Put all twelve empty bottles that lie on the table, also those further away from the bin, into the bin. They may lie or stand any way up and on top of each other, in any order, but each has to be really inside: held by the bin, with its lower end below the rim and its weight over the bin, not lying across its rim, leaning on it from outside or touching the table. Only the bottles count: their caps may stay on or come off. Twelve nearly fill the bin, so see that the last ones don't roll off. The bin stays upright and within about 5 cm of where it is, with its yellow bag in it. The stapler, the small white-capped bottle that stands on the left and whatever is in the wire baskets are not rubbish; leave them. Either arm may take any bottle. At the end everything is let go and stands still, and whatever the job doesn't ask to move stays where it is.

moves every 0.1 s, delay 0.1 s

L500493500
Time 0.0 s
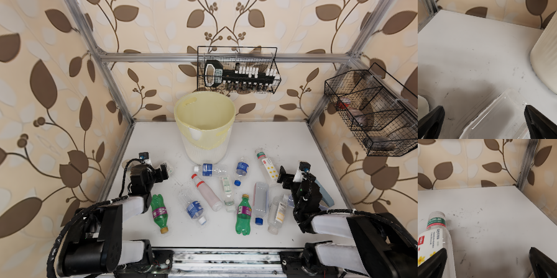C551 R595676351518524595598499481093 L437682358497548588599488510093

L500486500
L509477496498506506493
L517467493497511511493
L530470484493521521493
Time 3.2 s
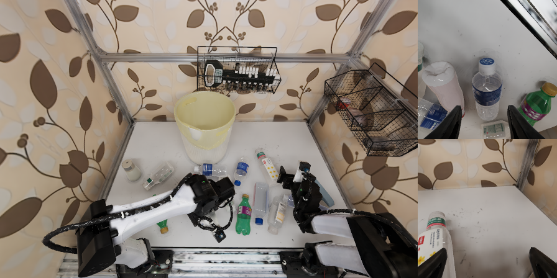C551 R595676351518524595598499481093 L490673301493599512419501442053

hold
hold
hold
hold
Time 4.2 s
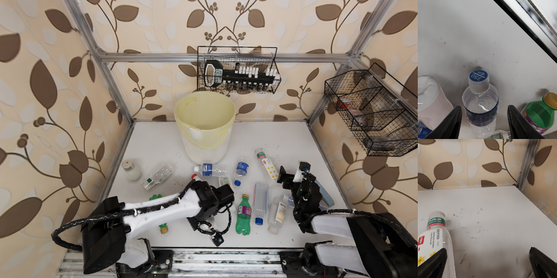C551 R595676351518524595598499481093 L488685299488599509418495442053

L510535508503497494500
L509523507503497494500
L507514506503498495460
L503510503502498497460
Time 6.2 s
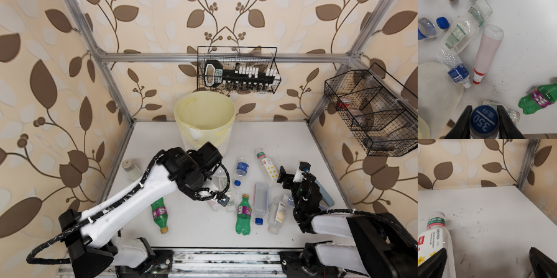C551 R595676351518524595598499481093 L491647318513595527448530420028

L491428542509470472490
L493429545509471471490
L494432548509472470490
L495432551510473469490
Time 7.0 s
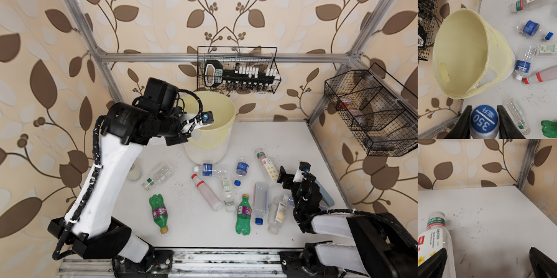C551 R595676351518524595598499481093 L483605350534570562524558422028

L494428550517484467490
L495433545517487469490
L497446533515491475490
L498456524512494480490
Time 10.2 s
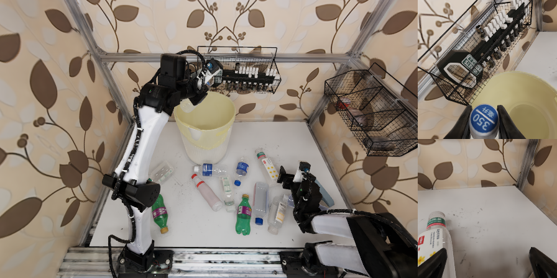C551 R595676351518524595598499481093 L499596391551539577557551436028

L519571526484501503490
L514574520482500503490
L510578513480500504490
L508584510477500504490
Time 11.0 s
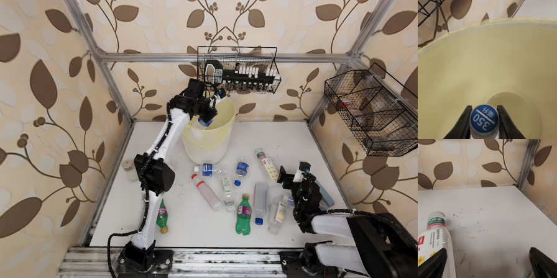C551 R595676351518524595598499481093 L506642404548567557554528421028

L496572488477501503490
L496566486479501502490
L497548486484501501490
L499535488488501501490
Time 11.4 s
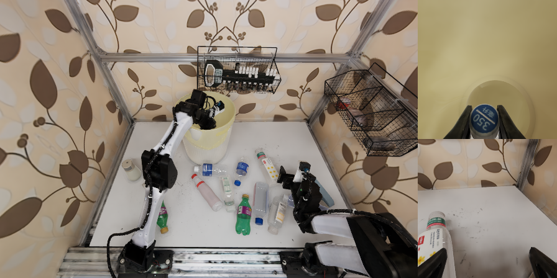C551 R595676351518524595598499481093 L505661402545578543554514417028

L501525491491501500527
L501523492492501501527
L500521492493500501522
L500519493494500501500
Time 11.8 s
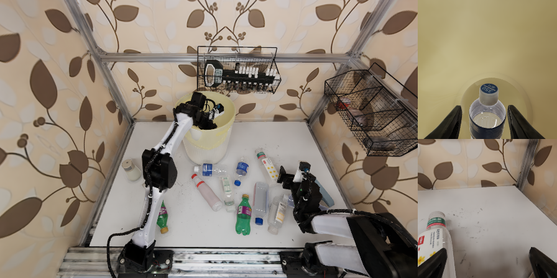C551 R595676351518524595598499481093 L505664402546580540554511416053

L500508495497500501500
L502493498500500500500
L502467500507500500500
L502445501513500499500
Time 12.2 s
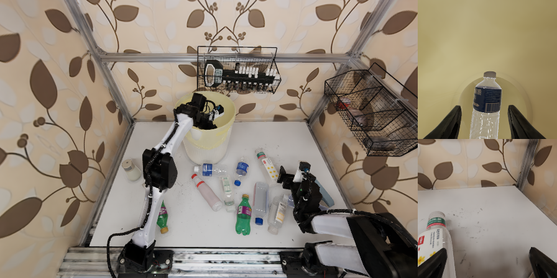C551 R595676351518524595598499481093 L505664402546579540554511416054

L498429494517500500500
L493412487520501501500
L490396477524503502500
L489392468525505503500
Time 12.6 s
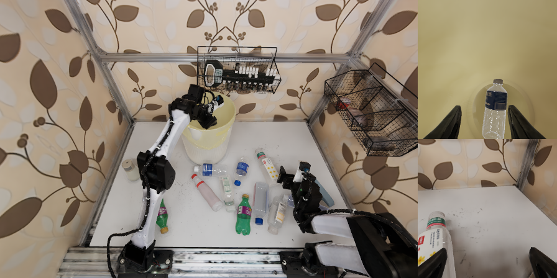C551 R595676351518524595598499481093 L504646402547572551555522419054

L486406452522507507500
L484423441518508511500
L481455428510510519500
L479478422506512525500
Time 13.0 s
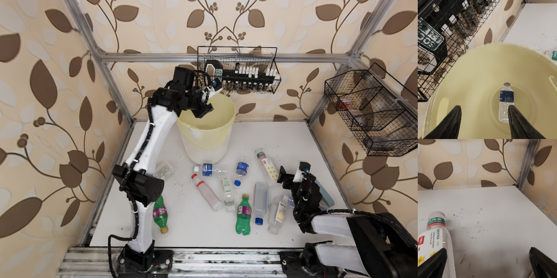C551 R595676351518524595598499481093 L499614389549559565549543424054

L475511417499514531500
L472531416496516535500
L470546419493518537500
L469552423493519538500
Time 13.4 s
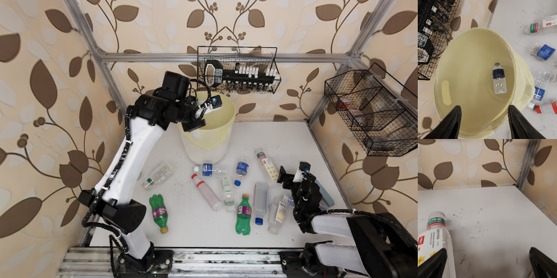C551 R595676351518524595598499481093 L493613364542569559526554420054

L468556426492521538500
L467558427492522538500
L465557429492524537500
L464557430492525536500
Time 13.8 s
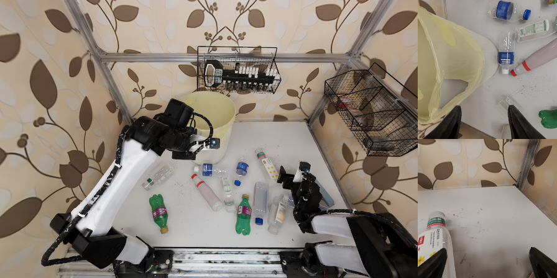C551 R595676351518524595598499481093 L485629341527585546490549414054

L462557432491526535500
L461557433490528535500
L459557434490530534500
L457557435489531534500
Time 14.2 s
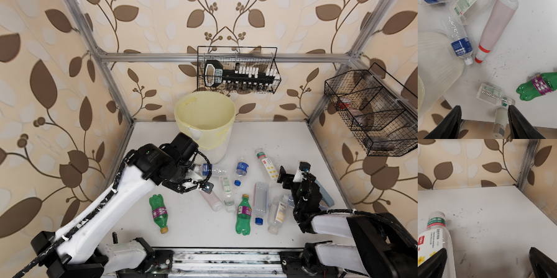C551 R595676351518524595598499481093 L476646320509594533454533417054

L455555437489533533500
L454553440489534533500
L456547448489532530500
L457541455490530528500
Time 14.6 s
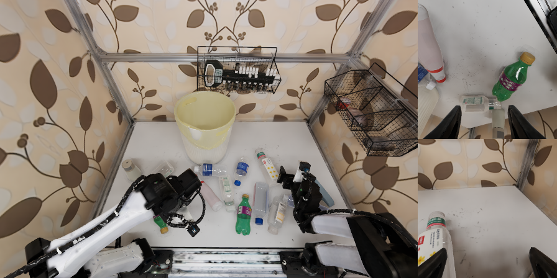C551 R595676351518524595598499481093 L467664301492597522424509436054

L463530467492524522500
L468521475493519519500
L475511484495512514500
L479505489497508512500
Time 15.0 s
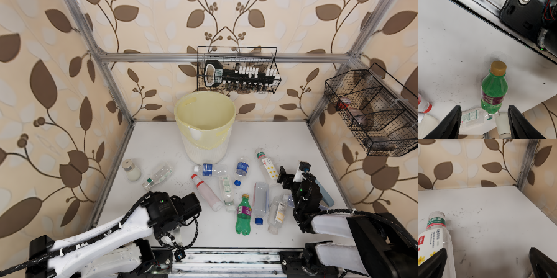C551 R595676351518524595598499481093 L461673292482596519411492455054

L481502492497505510500
L481501492497504509500
L481502492497504509500
L481502492497503509500
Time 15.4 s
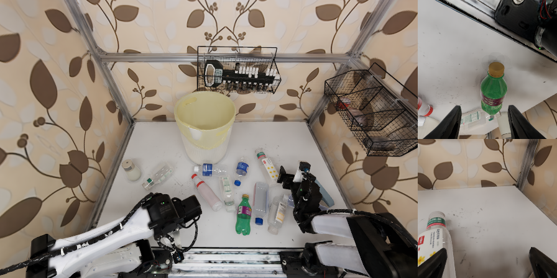C551 R595676351518524595598499481093 L460674291481596519410491458054

L483501493498503509500
L488500495498502507500
L492499497499501504500
L495500498
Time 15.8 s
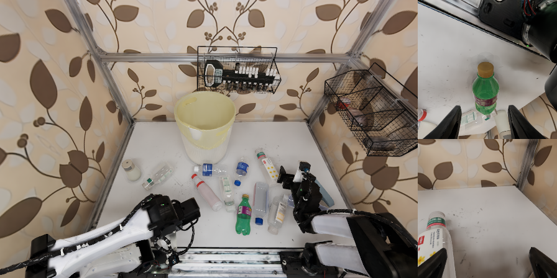C551 R595676351518524595598499481093 L457674290475595518410484460054

L498500499
hold
hold
hold
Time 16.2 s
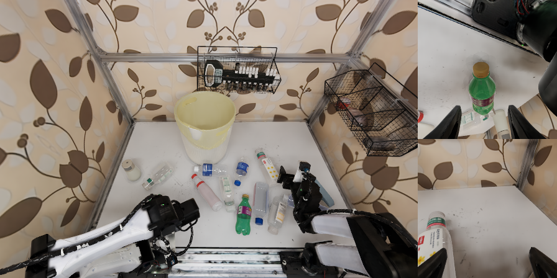C551 R595676351518524595598499481093 L455674290474595518410482460054

L499509502
L497518504
L495537507
L496549512
L499551514502502496500
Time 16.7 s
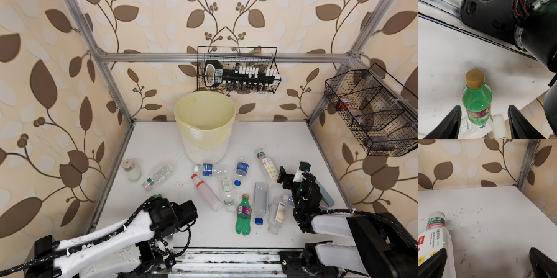C551 R595676351518524595598499481093 L452682289471594516411479460054

L504546516503503495500
L503533511502503497500
L509521513503503496500
L511510512504502495460
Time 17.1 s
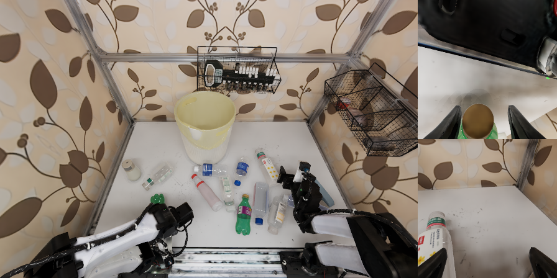C551 R595676351518524595598499481093 L449696290470594515411478460054

L509507510503501496460
L505505506502500497471
L505504505501500497475
L504503503501500498475
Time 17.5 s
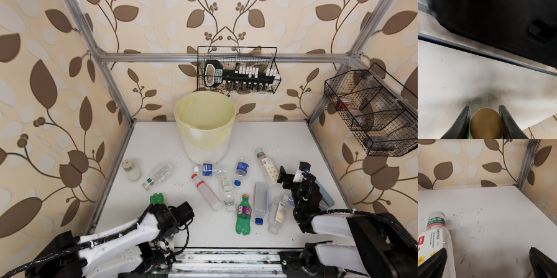C551 R595676351518524595598499481093 L450697292472594518410481461032

L504503503501500498475
L505493502
L506483501
L506465502501499497490
L506449503501497496490
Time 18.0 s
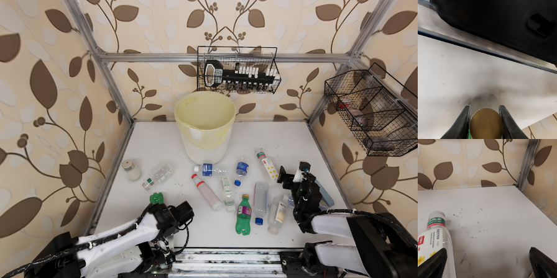C551 R595676351518524595598499481093 L450695293473594519410482461032

L506433507503491493490
L505425509504485491490
L506424514507477486490
L508426518508472482490
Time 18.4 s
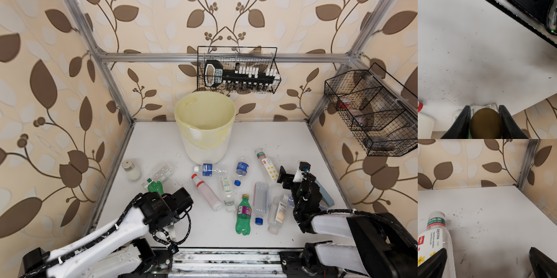C551 R595676351518524595598499481093 L455674298482595525412495453032

L511432524509467478490
L515435529510465475490
L519438534511465472490
L522439538512465469490
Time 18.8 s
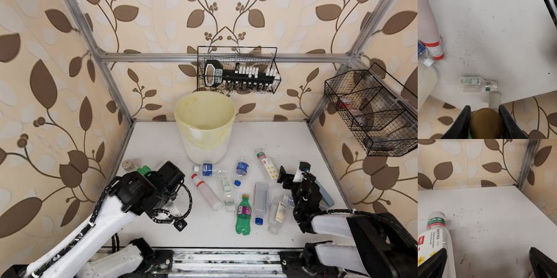C551 R595676351518524595598499481093 L459651308493594533432520429032

L523438543513465466490
L525438547513465464490
L526436551514467461490
L527434554515468460490
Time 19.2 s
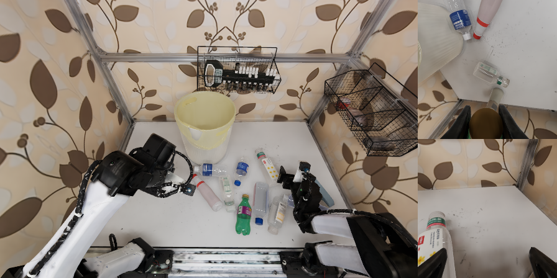C551 R595676351518524595598499481093 L463633320506589545469545416032

L526432557515469458490
L526429559515471457490
L525427560515473455490
L524425560516475454490
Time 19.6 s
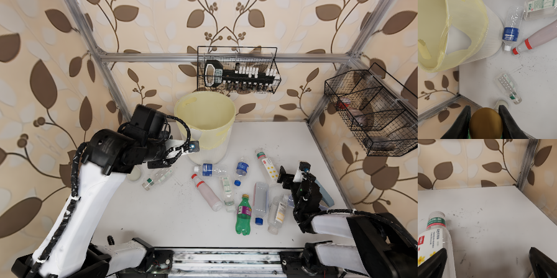C551 R595676351518524595598499481093 L469616336519578560513558420032

L523424560516477453490
L521422560516479453490
L519426555516483456490
L517431549515486459490
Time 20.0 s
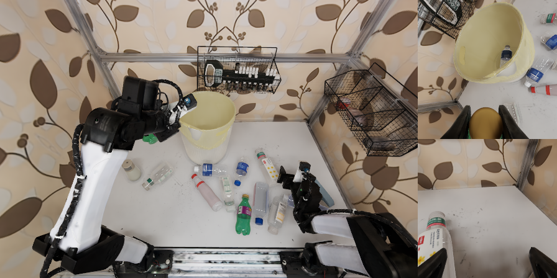C551 R595676351518524595598499481093 L474598354529560574554554435032

L513443536513491467490
L510450528512494473490
L507462517510496481490
L506470511509498487490
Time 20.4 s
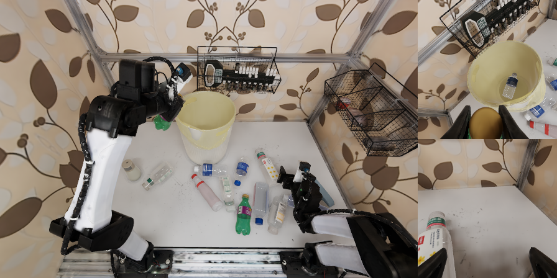C551 R595676351518524595598499481093 L477587364534547582573541446032

L505475508508499490490
L504477507508500492490
L504477507508500493490
L504478506508501494490
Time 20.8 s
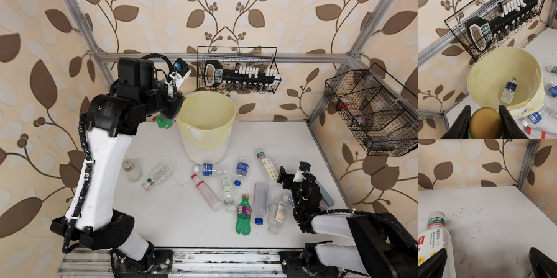C551 R595676351518524595598499481093 L478585365535544583576538447032

L503480506508500495490
L502485505506500497490
L501491503504500498490
L500495502
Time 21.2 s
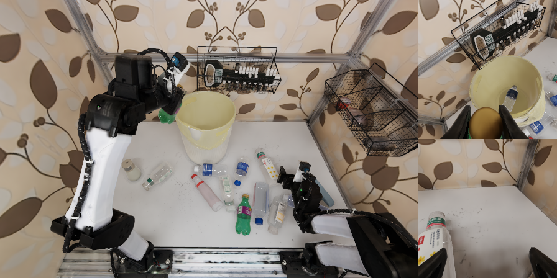C551 R595676351518524595598499481093 L478581366537539585578537449032

hold
hold
hold
hold
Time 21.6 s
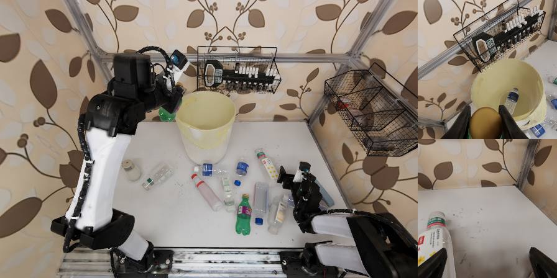C551 R595676351518524595598499481093 L479580367537536585578537450032

hold
hold
hold
L500502499
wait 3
L500502499
hold
L500502499
hold
R500497500 L505500505501501501490
R500495500 L511497511503503501490
R500490500 L524498525505506501490
R500485501 L536497536508509502490
R498482505498499500494 L546510543505511502490
R497483509495498500494 L550521544502512501490
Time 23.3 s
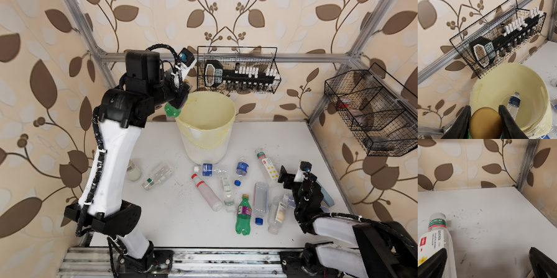C551 R595673351518524595598499481092 L484582375540535584575539448032

R494489512489497499494 L544536540496511501490
R493496514484496498500 L539544535492509500490
R490504515478494498500 L533551528488507500490
R488508515475493498500 L530556522486506500490
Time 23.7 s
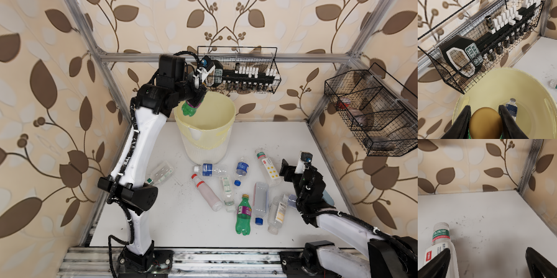C551 R594666356517529594599497483085 L497596389546542578570537438032

R487512515472492498500 L527563517483505499490
R486518515469491498500 L524567515481503499490
R485521513467491499494 L522573514479502499490
R485521512467490499494 L522578513478501499490
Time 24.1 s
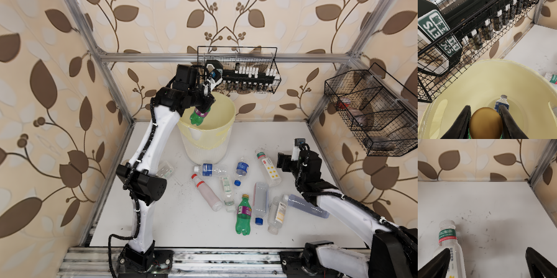C551 R590665364511549586599494490084 L503615396548555568567527431032

R485520510467490500495 L520579509478500498490
R485521509467490500500 L519576506479499497490
R485520507467490501500 L517572502481499497490
R485520505467490502500 L516569503483498496490
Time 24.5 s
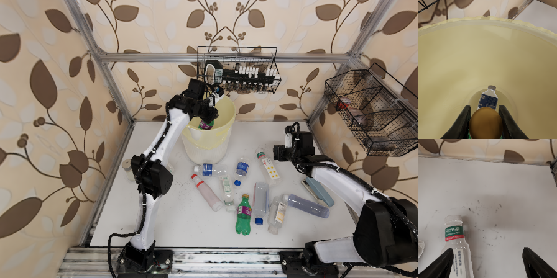C551 R585668372505571570600493501078 L507640399547569555568511427032

R485519503468490502495 L514561501486498496490
R485518501469490503495 L513551500489498496490
R485517499470490503495 L512534500494499496490
R485516497471491504500 L511522500497499496490
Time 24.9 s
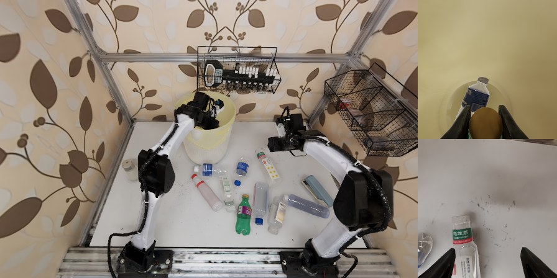C551 R581670380498587550599497510073 L508659399546577545570499429032

R485515496472491504500 L510513501498500497524
R486515494473492505500 L509507500499500497524
R487514493474492505500 L509501501500501497519
R487514490476492505500 L508502500
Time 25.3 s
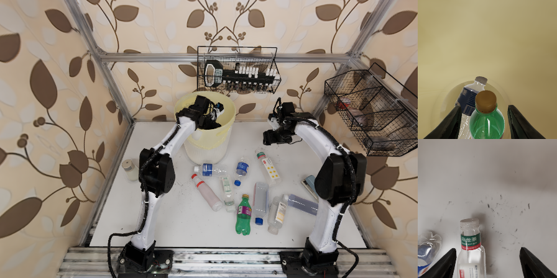C551 R576673386492595531599503517071 L509663399546577544571497430054

R489512488479493505494 L507496499500501499500
R490511486481494505494 L507490499501502499500
R492509486483495504495 L503471499504502499500
R493509486486495504500 L499456499506503499500
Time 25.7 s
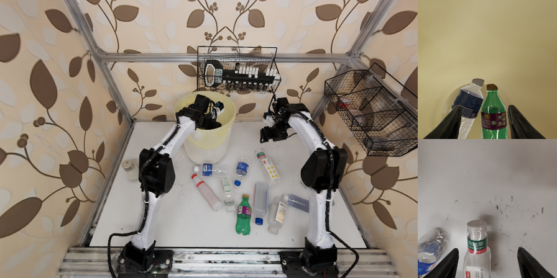C551 R573675389487598518597509521066 L509660400547575546571498430054

R494509484487496503500 L487440496507501498500
R496508484489497503500 L476430493508500497500
R497506487491497502500 L463428485506498496500
R498506487492498502500 L453422479506497495500
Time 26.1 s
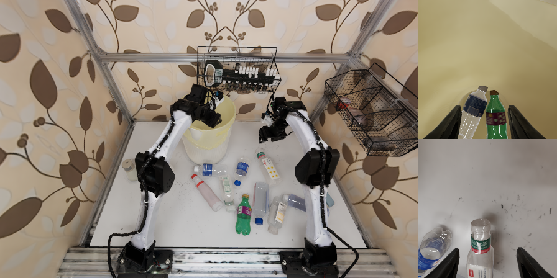C551 R572676389485598511597513522064 L507644401549570552571502430054

R498505488493498502500 L447418468505496495500
R498506489494498501500 L446420459505496495500
R498506490495498501500 L443440449499496498500
R499505493496499501500 L439460443494495501500
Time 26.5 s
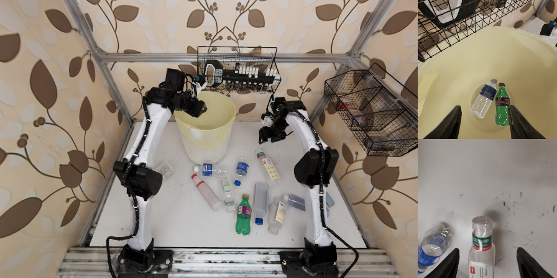C551 R572676388484598509596514523064 L489621394548564560577503436054

R499505494496499501500 L437492441487494505500
R500505496497499500500 L436517441481494508500
R500503498 L442539444477495511507
L447550449476496512507
